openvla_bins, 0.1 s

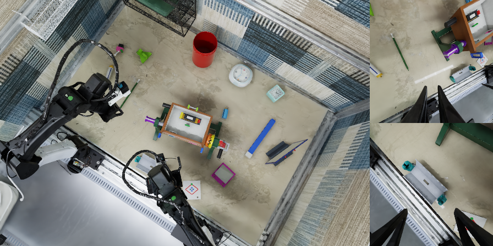R -95 218 1065, -27 -11 96, 95 -22 24, 88. L -257 -46 1021, 40 15 90, 61 69 -39, 19. Camera 1189, 0 -18 -98

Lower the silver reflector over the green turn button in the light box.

127 126 127 136 125 118 250 125 122 123 136 133 130 51
